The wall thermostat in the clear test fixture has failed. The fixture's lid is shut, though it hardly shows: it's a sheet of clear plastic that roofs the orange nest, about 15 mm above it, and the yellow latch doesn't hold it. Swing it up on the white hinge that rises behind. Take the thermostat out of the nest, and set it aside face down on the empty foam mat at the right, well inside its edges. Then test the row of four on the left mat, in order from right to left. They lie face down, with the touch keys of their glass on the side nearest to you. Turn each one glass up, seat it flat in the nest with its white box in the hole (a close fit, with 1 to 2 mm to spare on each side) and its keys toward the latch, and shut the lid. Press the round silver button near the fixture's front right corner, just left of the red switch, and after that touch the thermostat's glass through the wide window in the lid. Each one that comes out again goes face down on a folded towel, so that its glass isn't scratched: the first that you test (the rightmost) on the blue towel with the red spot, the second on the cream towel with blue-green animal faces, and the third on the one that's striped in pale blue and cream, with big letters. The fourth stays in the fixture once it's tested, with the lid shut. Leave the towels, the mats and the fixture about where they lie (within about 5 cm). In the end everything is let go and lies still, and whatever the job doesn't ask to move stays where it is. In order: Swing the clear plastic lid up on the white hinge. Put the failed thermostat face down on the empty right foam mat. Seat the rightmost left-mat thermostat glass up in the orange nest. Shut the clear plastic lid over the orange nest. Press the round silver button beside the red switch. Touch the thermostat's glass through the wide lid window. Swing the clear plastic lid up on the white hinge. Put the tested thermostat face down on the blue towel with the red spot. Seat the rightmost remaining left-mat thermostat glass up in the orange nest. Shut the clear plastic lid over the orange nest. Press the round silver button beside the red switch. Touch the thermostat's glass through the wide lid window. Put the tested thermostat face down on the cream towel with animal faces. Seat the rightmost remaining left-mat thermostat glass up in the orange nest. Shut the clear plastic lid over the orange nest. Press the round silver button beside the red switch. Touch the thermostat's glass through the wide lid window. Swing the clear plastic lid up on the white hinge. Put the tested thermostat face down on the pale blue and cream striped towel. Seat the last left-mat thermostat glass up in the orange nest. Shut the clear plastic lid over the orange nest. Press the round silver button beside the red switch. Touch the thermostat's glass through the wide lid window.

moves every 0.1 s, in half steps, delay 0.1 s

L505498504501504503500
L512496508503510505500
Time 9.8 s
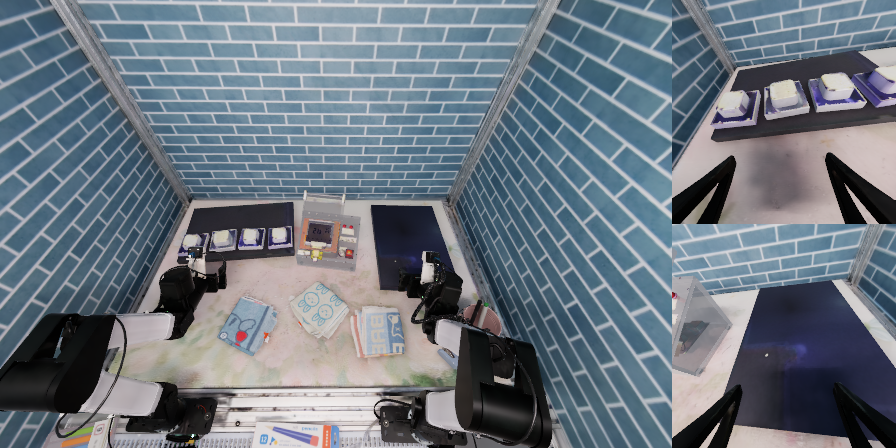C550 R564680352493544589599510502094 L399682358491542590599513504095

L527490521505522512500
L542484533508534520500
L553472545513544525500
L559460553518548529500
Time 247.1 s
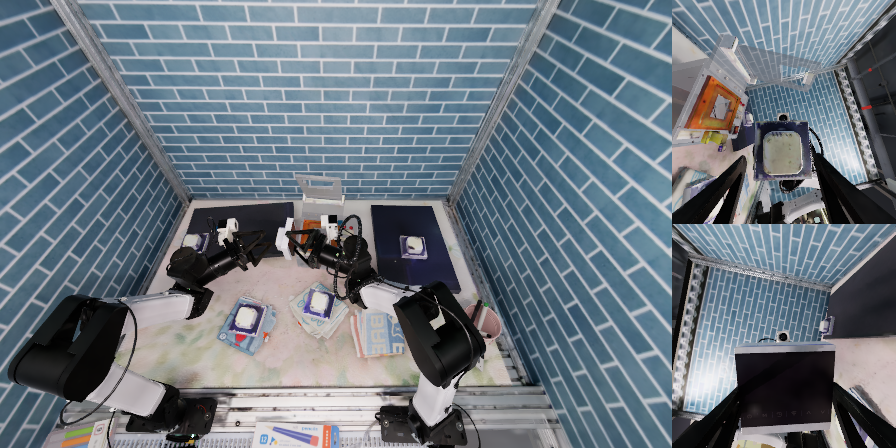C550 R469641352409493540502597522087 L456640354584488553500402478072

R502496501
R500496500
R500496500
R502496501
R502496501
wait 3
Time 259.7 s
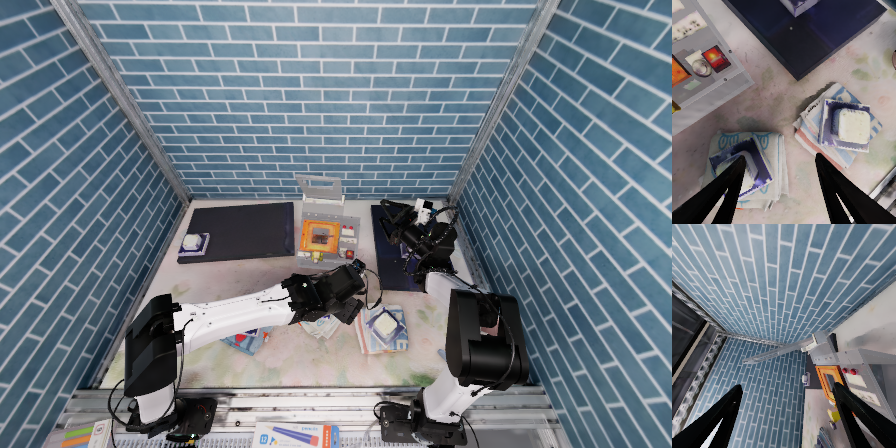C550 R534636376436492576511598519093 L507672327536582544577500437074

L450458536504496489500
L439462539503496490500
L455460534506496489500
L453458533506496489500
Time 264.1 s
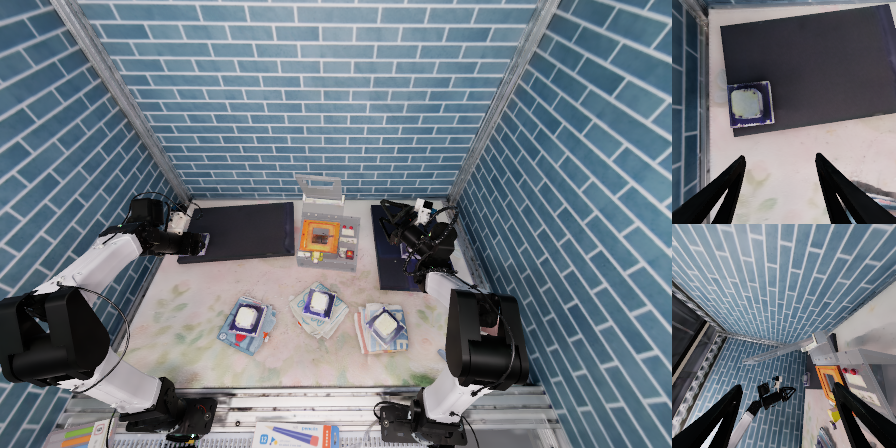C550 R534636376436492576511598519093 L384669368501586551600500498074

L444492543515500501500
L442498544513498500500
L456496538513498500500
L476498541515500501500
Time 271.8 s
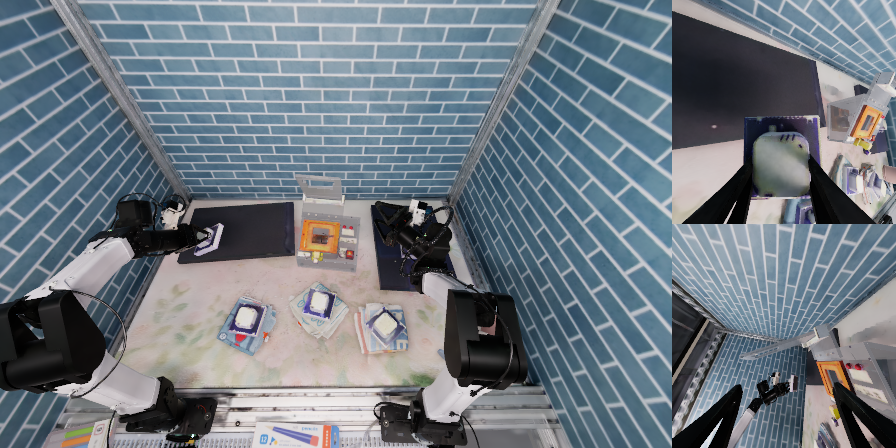C550 R526638374431493572509598518093 L402660368543568560585447500051

R425496459504480499500 L593432471517514455490
R431492459504482499500 L584436475515512459490
R426490457506480500500 L588434474516512457490
R422486454506480500500 L592432477517512453490
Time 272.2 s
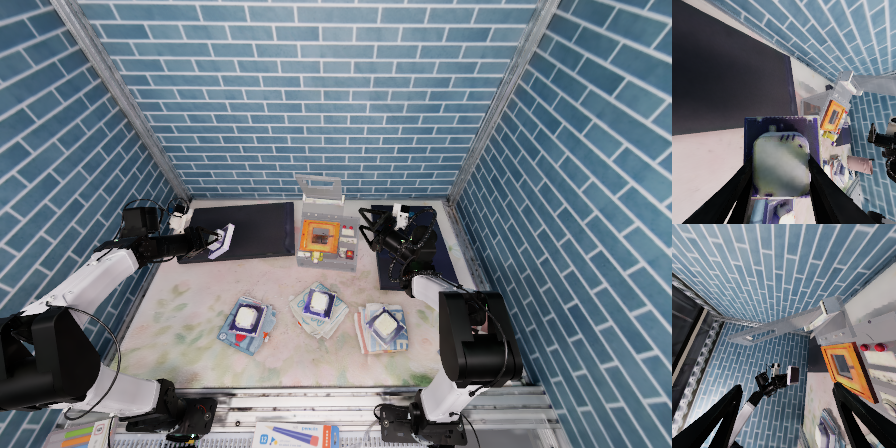C550 R516640370424494565508598518093 L414656364555558560573432497051

R430486456506482500500 L583436477518512457490
R427486453506482500500 L589436478519514456490
R427486453506482500500 L590432481521512454490
R433484455508482501500 L584434481520512458490
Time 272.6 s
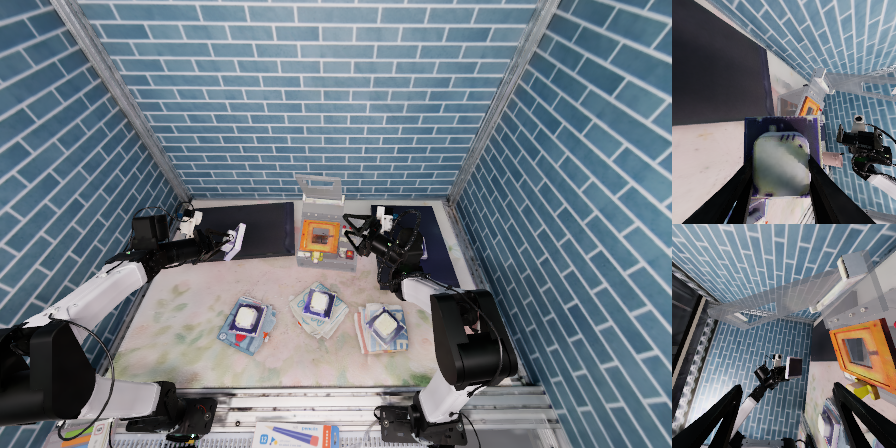C550 R504640364418494557506598518093 L426654361567545560559419495051

R429484454508482501500 L586430480521512456490
R428486456508482501500 L587424484523510455490
R433490459506484500500 L579428484524510459490
R434492464506484500500 L582426480524510457490
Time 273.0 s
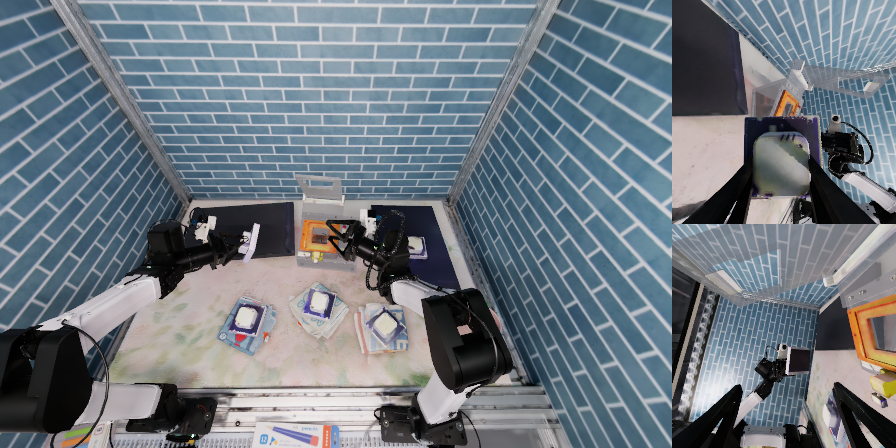C550 R492640358412493547503598520093 L440653358576530558542409492051

R438494469504486499500 L581422482525508456490
R445494476504490501500 L575428484524508459490
R450496486504494501500 L569436487521506461490
R459496497 L559442492521502463490
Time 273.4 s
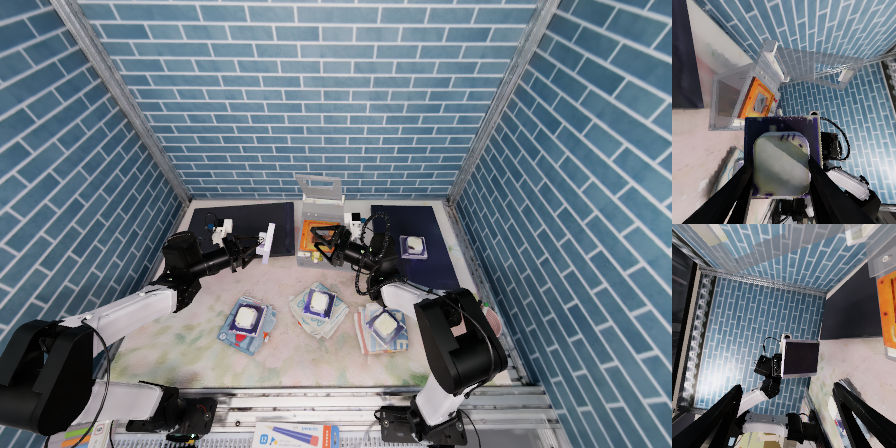C550 R483640353409493540502598520093 L453648354583513554524404487051

R465494503 L554444490520500464490
R471492505 L540446492520500471490
R471492505 L529446495519498475490
R473494506 L521448494520496477490
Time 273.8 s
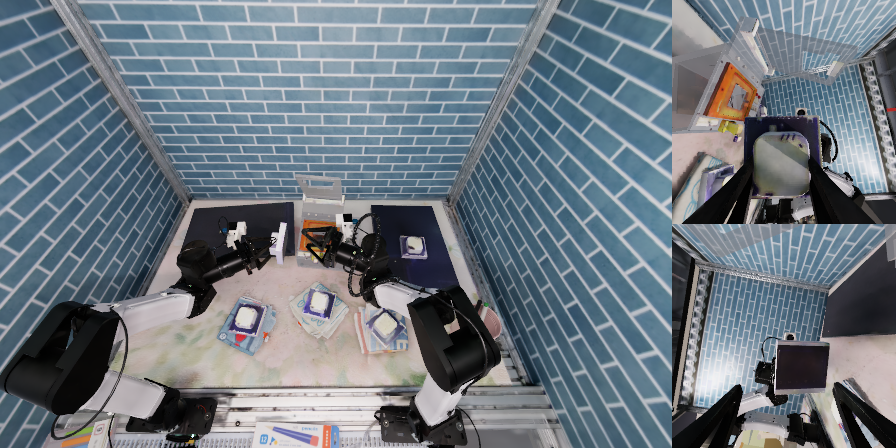C550 R479640353408493540501598521093 L461646353585501553510402485051

R473494506 L520456492517498480490
R475496507 L518464491516498484490
R481496506 L510466495514498488490
R481500506 L506470496514498490490
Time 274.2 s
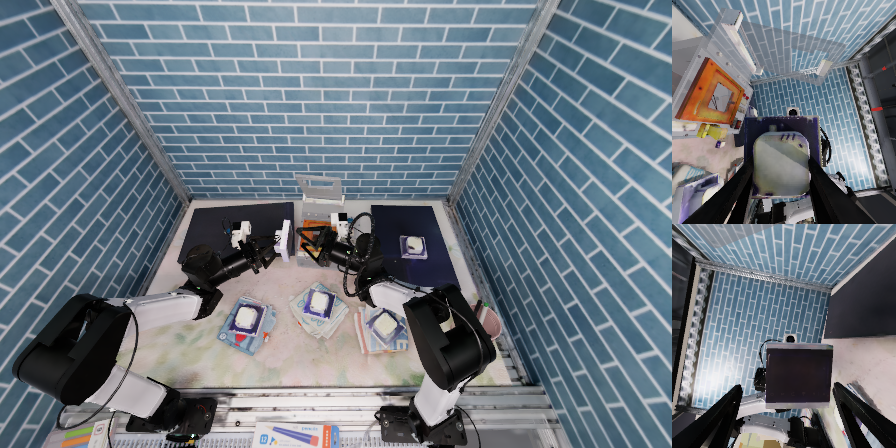C550 R476639353409492540501598522093 L465644353585494553504402483051

R479500506 L502472494513498492490
R475502505 L502476494513498494490
R478502503 L502478494510498495490
R484502503 L500480494509498497490
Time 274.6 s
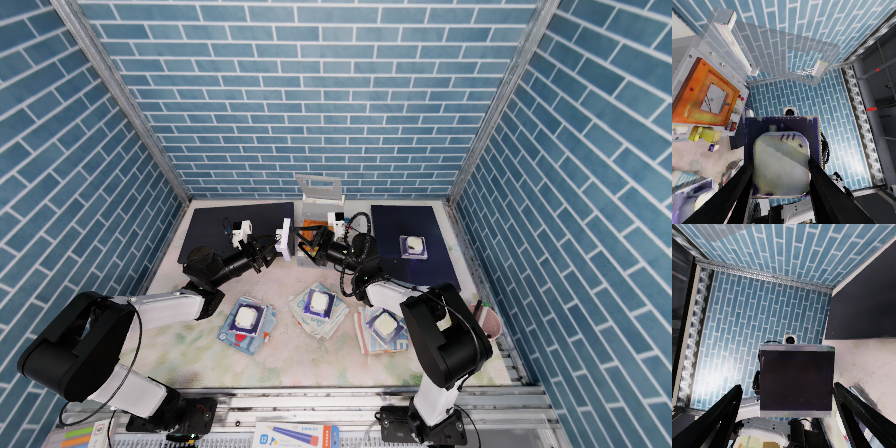C550 R473639353409492540501598522093 L465643353584492553502402482051

R490502505 L500482494509498497490
R492500504 L500482494509498497490
R492502504 L499482496509498497490
R492502504 L499484496509500499490
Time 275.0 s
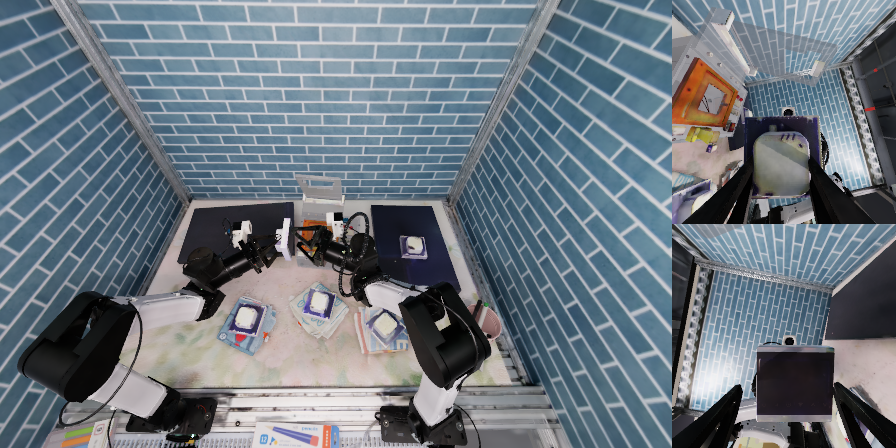C550 R473639354409492540501598522093 L465642353584490553501402480051

R493502502 L499488497506500500490
R496502501 L499492497
L499494497
L499494497
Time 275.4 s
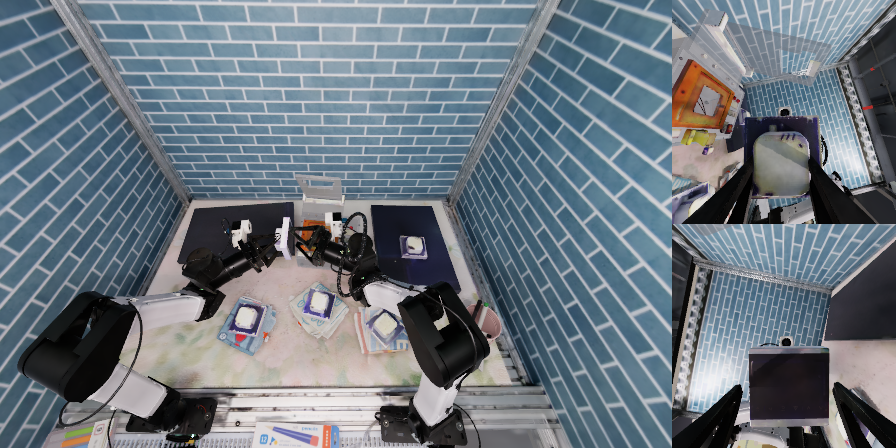C550 R472639354409492541502598522093 L465641352584489553500402479051

L499494497
L499496497
hold
hold
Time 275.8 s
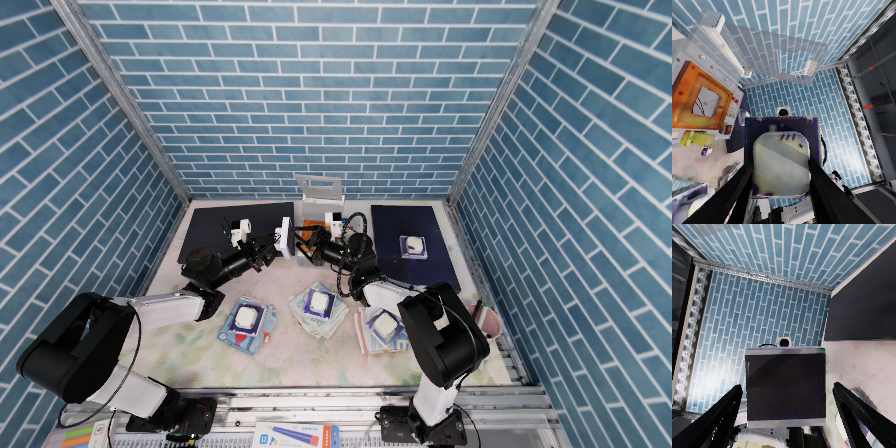C550 R472639354409492541502597522093 L465640352584488553500403477051

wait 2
R498498499
R495498496
R489498494
R485498493
R491498495
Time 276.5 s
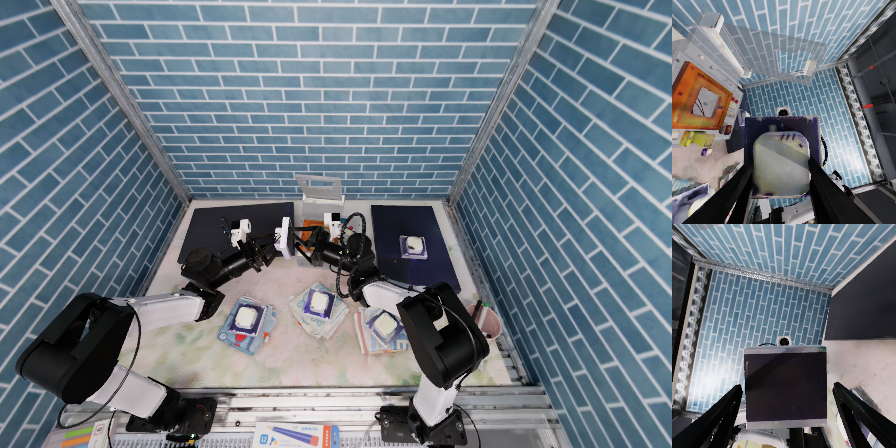C550 R471639353409492540502598522093 L465640352584488553501403477051

R490498497
R490498497
R492498498
R492498498
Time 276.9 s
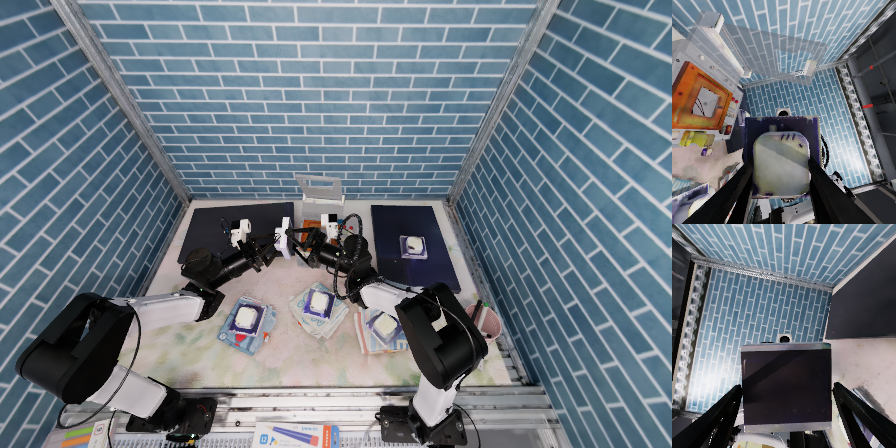C550 R469639352409492540502598522093 L465640352584488553501403477051

R494498498
R496498501
hold
hold
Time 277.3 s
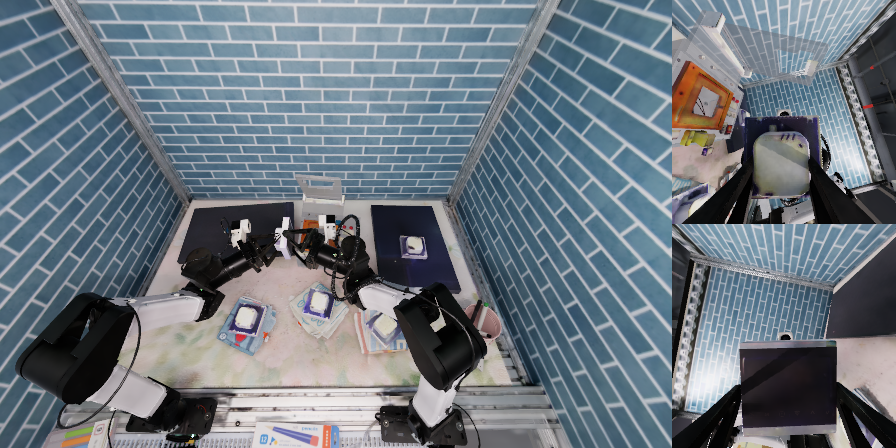C550 R468639351409492540502598522093 L465640352584488553501403478051

hold
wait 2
R502498501500498500460
R500498500500498500460
R501496498502498501460
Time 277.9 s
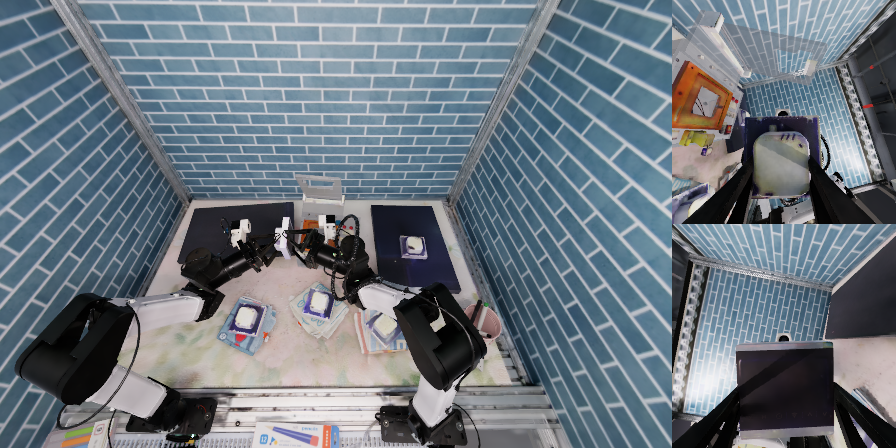C550 R468640352409493541502598522087 L465640352584488553501403477051

R503496499502498501460
R503496499501498503460
R501496498
R502496501
R502496501
R502496501
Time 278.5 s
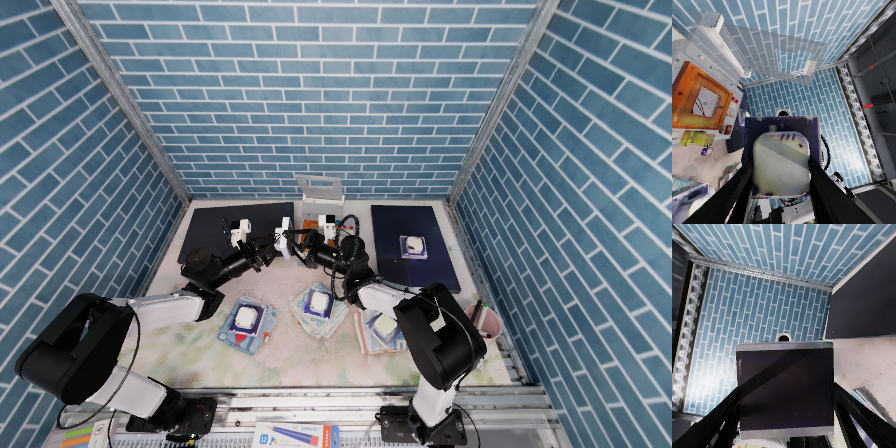C550 R468640352409493541502598522087 L465640352584488553501403477051

R501496498
R499496497
R499496497
R501496498
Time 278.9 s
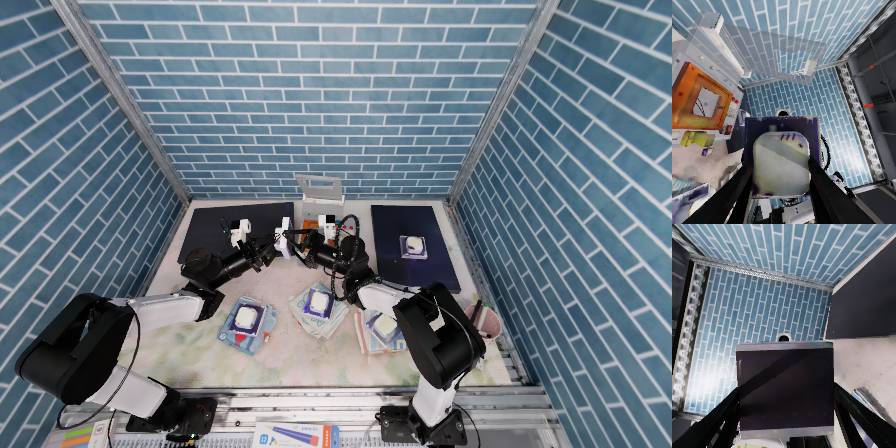C550 R468640352409493541502598522087 L465640352584488553501403477051

R501496498
R501494498
R501496498
R501496498
R501496498
R499496497
R501496498
R501496498
R501496498
R499496497
R499496497
R501496498
R501496498
R501496498
R501496498
R501496498
R501496498
R501496498 L502500501498500499516
R501496498 L501500503498500499516
L499500502500500500515
R503506505
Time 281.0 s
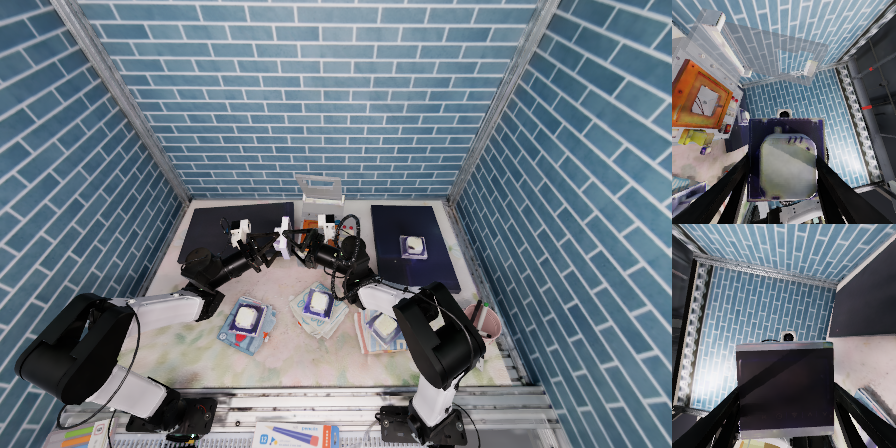C550 R467638351408490538499598522087 L465640352584488553499402479066

R502508507500506494490
R502508507500506494490
R502508507500504494490
R502508507499504496490
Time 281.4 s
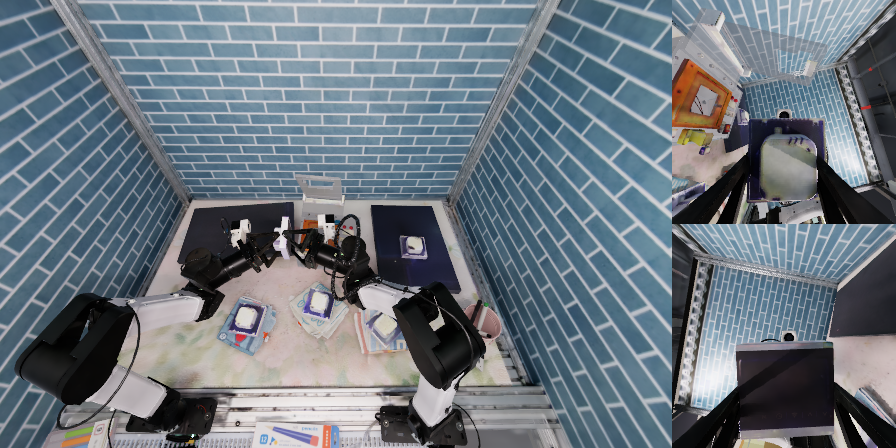C550 R467639351408491538500598522087 L465640352584488553500402479066

R511504506 L493502502
R518500504 L485502501
R533500502501504496490 L472500503504500501500
R546500500500504494490 L458498505508500502500
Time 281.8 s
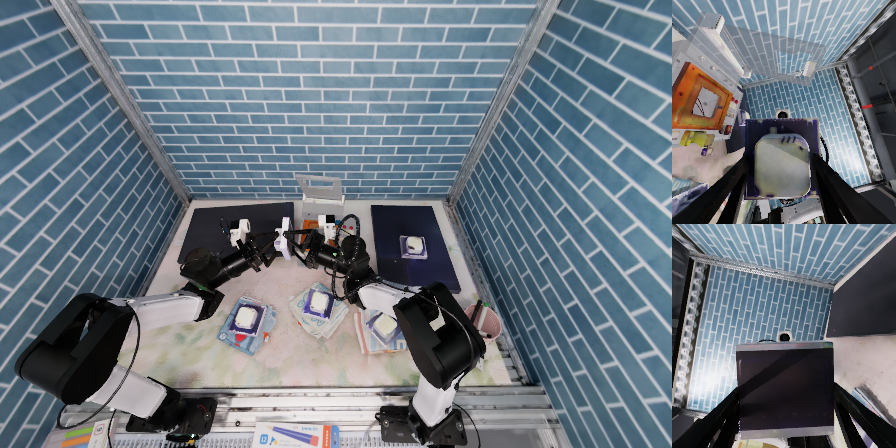C550 R469640352409493540502598522087 L464640353583488554501403477066

R544506502500508479490 L461488510520504509500
R533510502502510469490 L470482514533506515500
R523518506502514456490 L484474518544508521500
R519528513500516449490 L490466524551510523500
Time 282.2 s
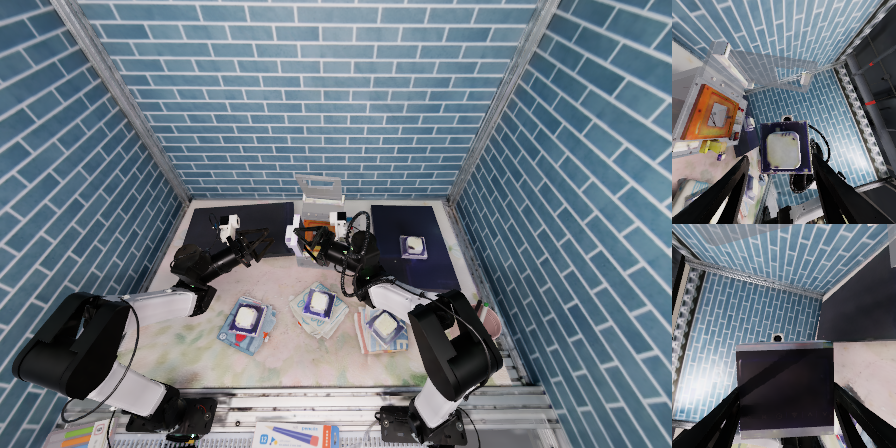C550 R476640353411502546514596523087 L457639357584487553506406467066

R520530521498520447490 L490462524555510524500
R522532524497522444490 L490464524555510524500
R523534520498522442490 L493468523555508524500
R522534516498522442490 L494472523555508526500
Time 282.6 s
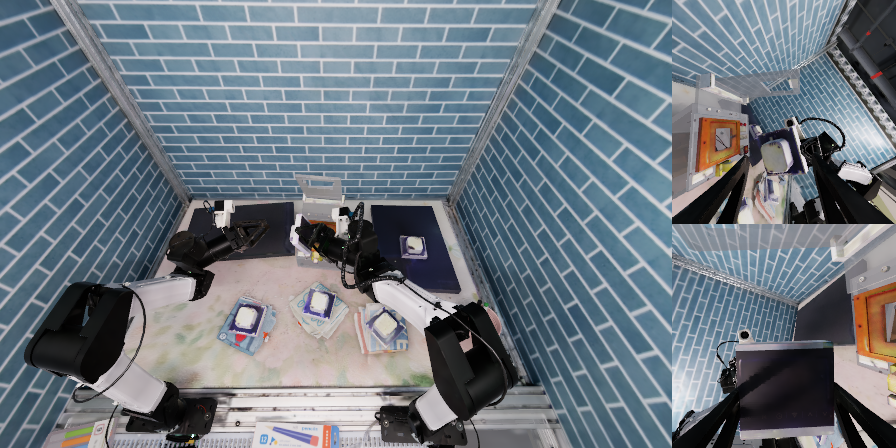C550 R479643358420524555540589520087 L455633363587484547515418444066

R521530513498520442490 L498474525556508527500
R523528514498520442490 L500476527555508526500
R522524516500522443490 L505482531553506526500
R522528518500522443490 L508488532550506527500
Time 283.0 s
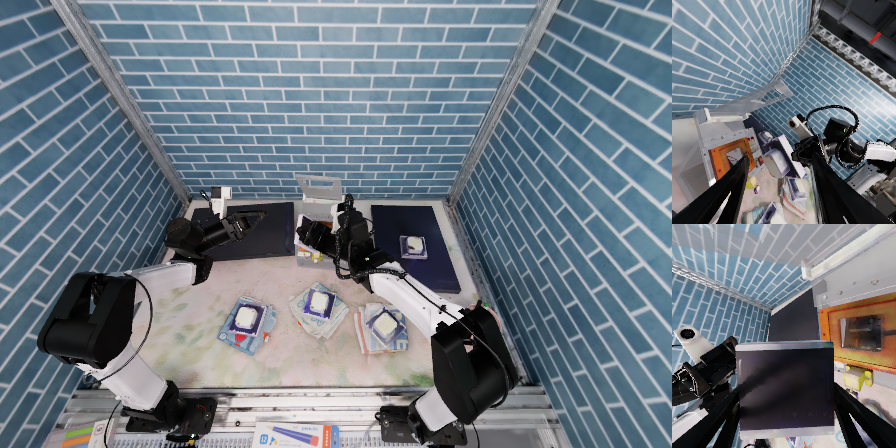C550 R482645361435543563564575515087 L455627367591482538521441422066

R521536519498522442490 L512492533548506526500
R520546523494524441490 L514492534548506526500
R520554528492524441490 L517496537546504527500
R519556525493526439490 L519500538546504527500
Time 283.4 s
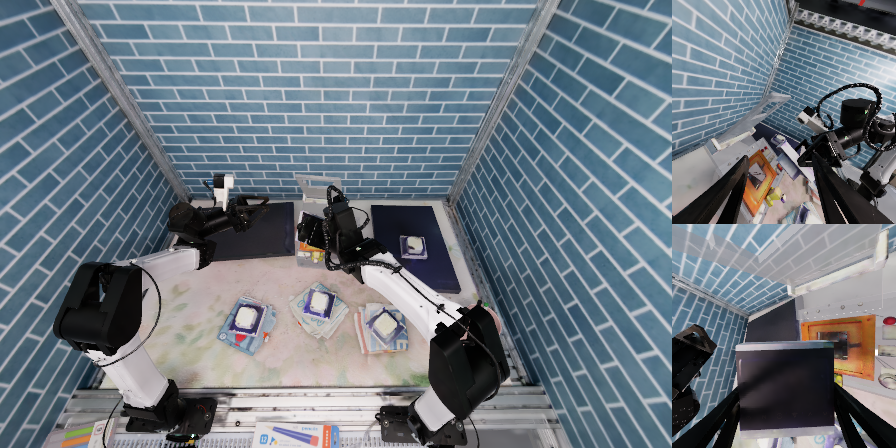C550 R484646365454556569582556509087 L457623373594483531524467409066

R519550525494526439490 L521502538544504527500
R520546523494526439490 L523504539544504527500
R519542525496526440490 L525506540544504527500
R524542524496526440490 L527506538544504527500
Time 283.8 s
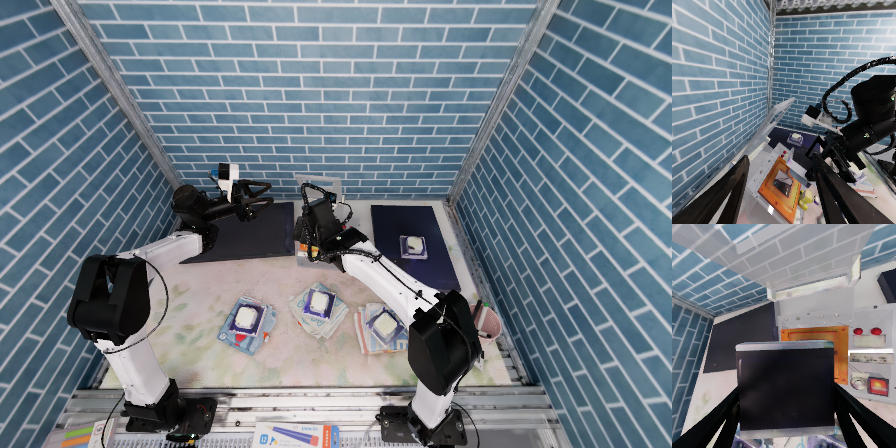C550 R485650370478565573595532500087 L459620380595487527526496404066

R524544523496526442490 L530508537542506526500
R525544521495524446490 L531510535540506526500
R522538509494518460490 L524516524525504521500
R522538505495514469490 L520520521521504519500
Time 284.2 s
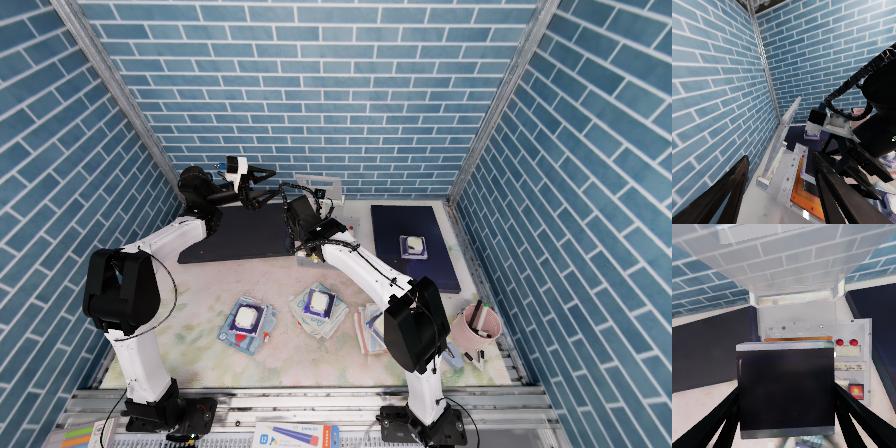C550 R486653374500567574599511491087 L463617386597491523524524406066

R520538502497512478490 L520520521520504517500
R510536508498510480490 L520516523520504517500
R504532506499506485490 L518518516511504512500
R503530505497504489490 L515518511507504511500
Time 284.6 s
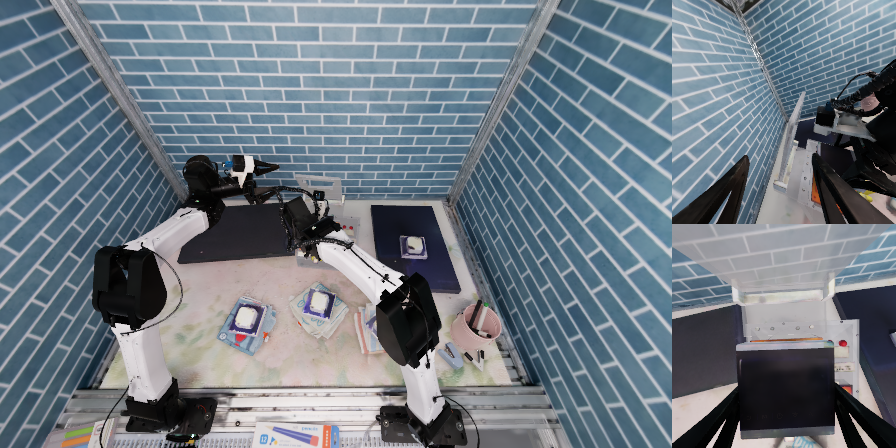C550 R488656375507568573599503487087 L464616389598495521522539410066

R503530505499504491490 L515518511507504511500
R502532507498504493490 L517516514509504511500
R502536507498504493490 L515514511507504511500
R504538508498504493490 L514516509505504510500
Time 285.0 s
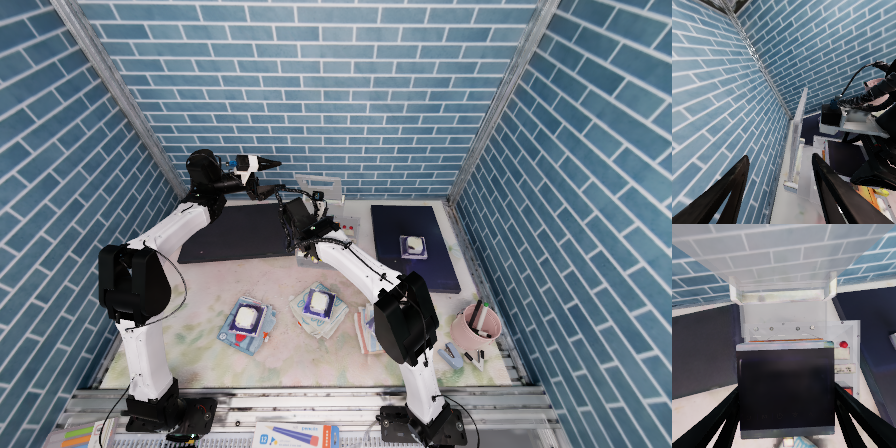C550 R488657376507568573599502488087 L466615391598497521519548414066

R504538508498504493490 L513518506501504509500
R506538506498506493490 L511520504496504505500
R507538504496506492490 L510520501492504504500
R508538502494506492490 L509520499491504503500
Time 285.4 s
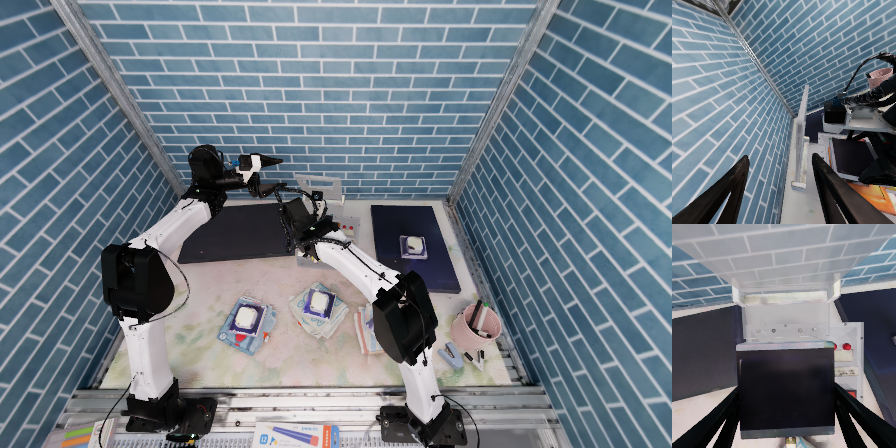C550 R487657376507567574599503488087 L466615392598499520518552417066

R508536501496506492490 L509516499491502503500
R510534501496506492490 L507514498491502501500
R510530501496506492490 L507512498491504501500
R508530501496504494490 L506510500494502500500
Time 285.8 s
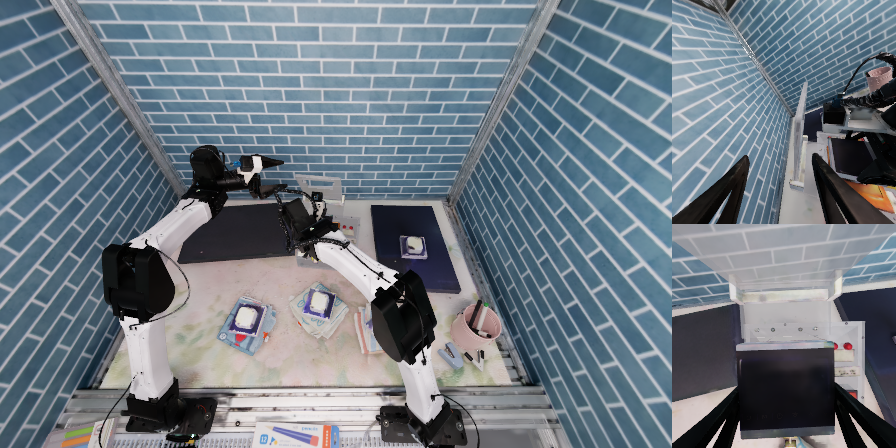C550 R488659377508567574599501488087 L467616392598500520517551416066

R506524500497504495490 L504508499494502500500
R505512497 L503506499
R505502497
hold
